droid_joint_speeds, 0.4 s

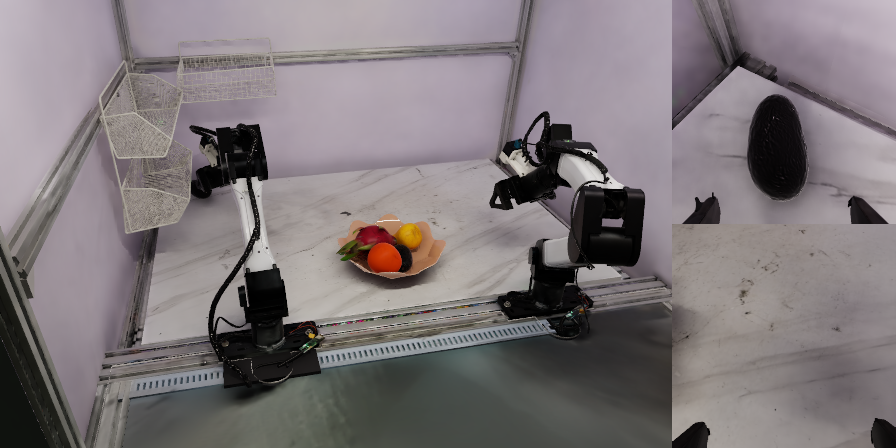R joints -20 38 36 -48 -23 -25, 216 -304 150, 68 18 -71, 26 -97 1, 90. L joints 3 138 105 -5 -24 -15, 629 413 68, 69 45 -57, 53 -85 -4, 70. Camera -787 325 742, 84 -17 -51, -20 -98 0

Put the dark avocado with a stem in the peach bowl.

[0.00, 0.00, 0.00, 0.00, 0.00, 0.00, 0.02, 0.01, 0.03, 0.05, -0.01, 0.01, -0.01, 0.25]
